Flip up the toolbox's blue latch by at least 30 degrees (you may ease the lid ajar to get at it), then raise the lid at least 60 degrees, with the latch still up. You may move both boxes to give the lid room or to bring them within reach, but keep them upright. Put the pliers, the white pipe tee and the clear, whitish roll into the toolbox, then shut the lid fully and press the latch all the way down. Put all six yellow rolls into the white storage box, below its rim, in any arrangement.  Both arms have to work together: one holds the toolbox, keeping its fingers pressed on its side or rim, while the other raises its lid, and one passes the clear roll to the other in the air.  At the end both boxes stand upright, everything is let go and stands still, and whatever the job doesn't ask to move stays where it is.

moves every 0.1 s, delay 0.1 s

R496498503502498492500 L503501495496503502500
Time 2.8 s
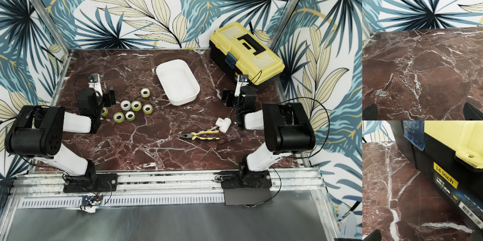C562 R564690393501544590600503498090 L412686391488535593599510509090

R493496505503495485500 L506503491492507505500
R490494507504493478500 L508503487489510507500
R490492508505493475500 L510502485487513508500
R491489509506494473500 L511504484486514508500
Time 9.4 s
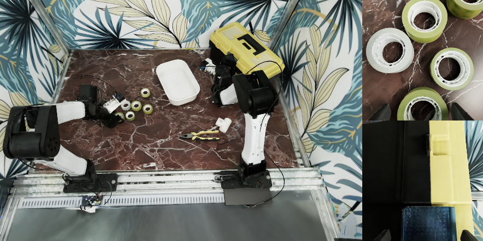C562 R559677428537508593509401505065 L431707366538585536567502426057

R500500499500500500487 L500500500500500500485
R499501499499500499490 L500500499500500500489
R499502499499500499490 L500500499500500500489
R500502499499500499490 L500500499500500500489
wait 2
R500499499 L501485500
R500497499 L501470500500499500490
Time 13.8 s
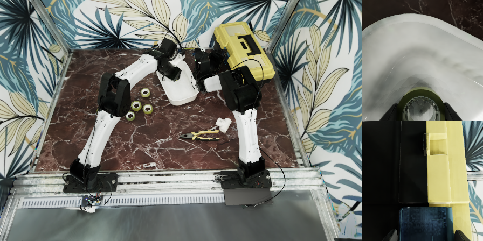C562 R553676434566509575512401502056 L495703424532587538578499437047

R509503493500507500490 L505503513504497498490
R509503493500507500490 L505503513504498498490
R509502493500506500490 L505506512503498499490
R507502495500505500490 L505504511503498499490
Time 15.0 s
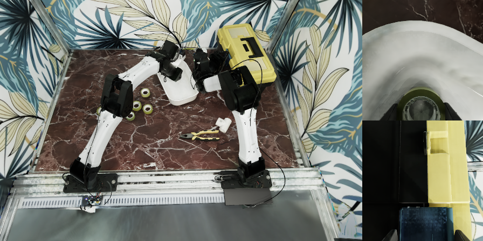C562 R555677432572509569511401501056 L496706427531585542580500440047

R500500502 L500499502
R499500502
R500500502
R499500502
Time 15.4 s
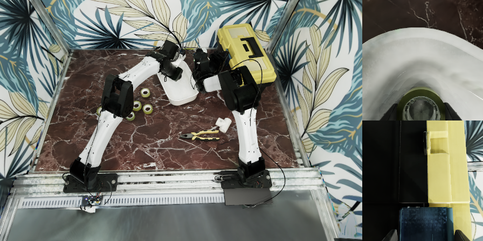C562 R555677432572509569511401501056 L497706428532585543580500440047

R500501502
R500500502501498501507 L499500499500500500514
L499500499500501500511
R499500502 L499500499500500500508
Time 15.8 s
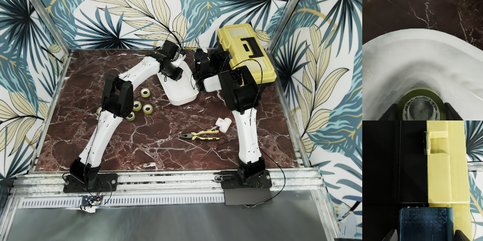C562 R556677432572509569511401501057 L497706428532585543580500440053

R497501501
R497501501 L499498499
R497500501 L500496500
R497501501 L500495500
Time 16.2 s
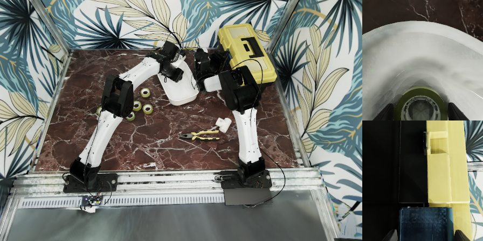C562 R556677432572509569511401501057 L497707428531585542580500440057

R497500501 L500495500
R497500500500499504500 L497481497
R496500500499499508500 L495466494
R495500500498499512500 L493452490
R496499500498500510500 L495456492
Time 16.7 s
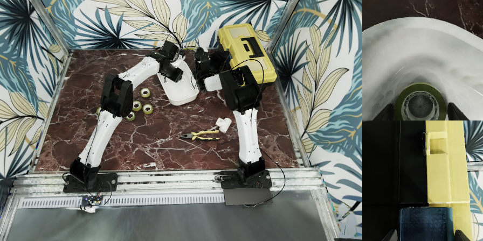C562 R556677432571511570515401500056 L496705427531585542580500440057

R495500500497500510500 L492457487
R495500500496499511500 L488464480
R494500500496499513500 L485466473498499501500
R494500499496499514504 L482464470
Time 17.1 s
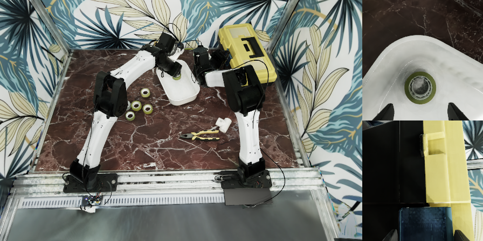C562 R555676432570520569526403501056 L494692423532584543580500440057

R495500499495499514500 L481463470
R495499499495499515500 L480465469502498499500
R495499499495498515490 L478473470503497498500
R494499498495498515490 L476480470503496498500
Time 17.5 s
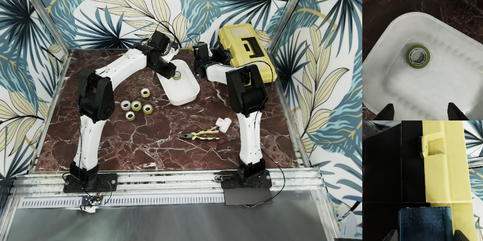C562 R555676432567530568539408503055 L487683412531586542581500441057

R494499498495498515490 L475485471503496498500
R495500498495498511490 L485487485503497498500
R494500498495498511490 L483492487504497498507
R494500498495498512504 L479497485504496498507
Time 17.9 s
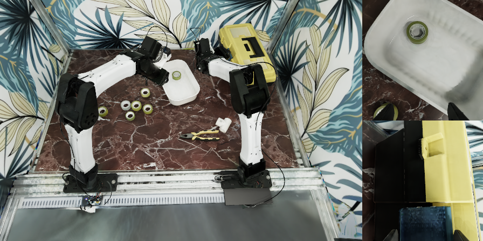C562 R554675433562540567551414504055 L481679401530585543582500443058

R493500497495498514500 L469503476502495499500
R494500497495498510500 L477496487503495499500
R494500497495497511500 L479494491504495498500
R493500497495497512500 L477499489504494498500
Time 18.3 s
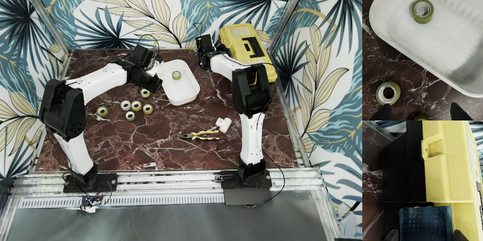C562 R554675433557548567560420506054 L473681393528585544584500445063

R493500497494497513500 L468508479502494499500
R494501497495498510500 L476503487502495499500
R493501497494497510500 L478501489503495498500
R492500496494497511500 L478501488503494498500
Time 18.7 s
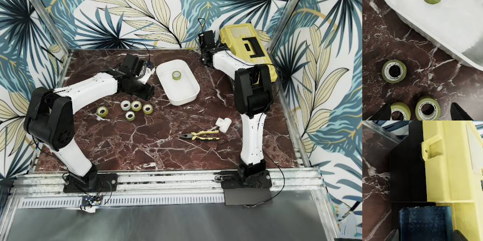C562 R553674433552554566568427506053 L464684386526585545586500449063

R492500496494497513500 L470508479502493499500
R492501495494497510500 L478503487502494499500
R491501495494496510500 L479503488502494499500
R491501495494496511500 L478505486502494499500
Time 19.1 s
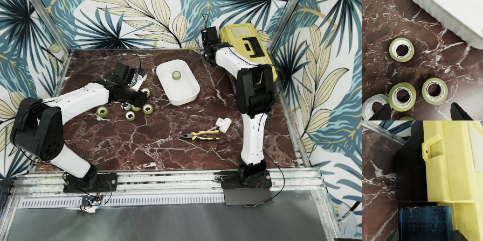C562 R553674433546561565576435507053 L457687379524585547589500454063

R491501495494496512500 L472509480501494499500
R491501495494496510500 L477506484501495500500
R490501495494496509500 L484506490502495500500
R490502495494496508500 L489507493501496500500
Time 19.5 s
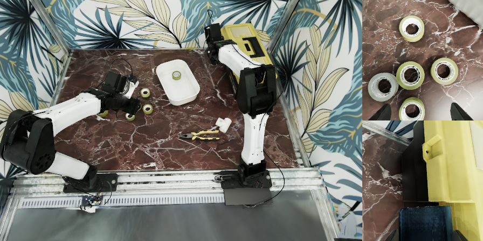C562 R553673433539566564582443508053 L449690372522585548591500458063

R490502495495496508500 L488510493500496500500
R490502495495496507500 L489509495500496500500
R490502495495496506500 L491506497501496499500
R490502495495496505500 L493504498501497499500
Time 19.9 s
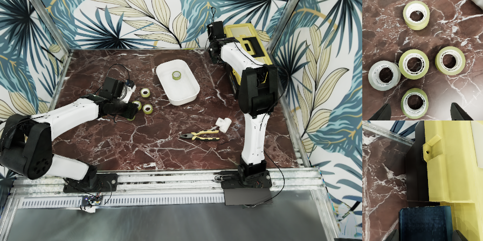C562 R553672433534570563586449509053 L446693368520585548592500461063

R490503495495496504500 L493503498501497499500
R490503495495496504500 L493503498
R490503495495496504500 L494504497
R490503495496496503500 L494504498501498500500
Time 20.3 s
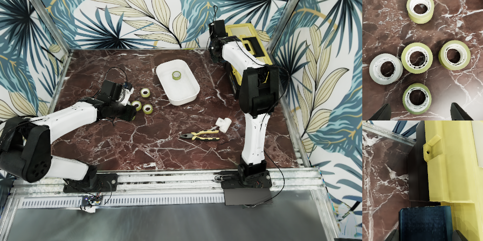C562 R553672433532571562588453509053 L444695367520585548593500463063

R490503495496496502500 L497502500
R490503495496496502500 L498500502
R490503495496496502500 L498499503
R490503495496496502500 L498499502
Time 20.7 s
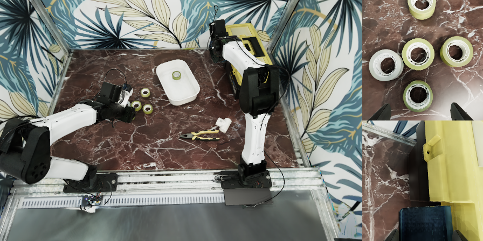C562 R553672433531572562588454509053 L444696366520585549593500463063

R490503495496496502500 L498500502
R490503495496496502500 L498500501
R490503495496496502500
R490503495496496502500
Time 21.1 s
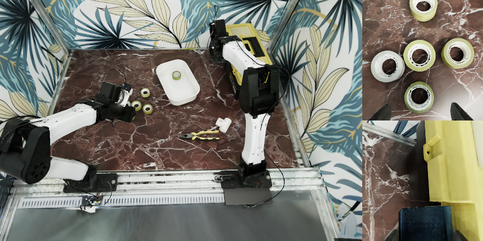C562 R553672433531572562588454509053 L444696366519585549593500464063

R490503495496496502500
R490503495496496502500
R488505494499494494514 L500510502
R485507494501492487511 L501520503
R486508494502492480509 L501526504
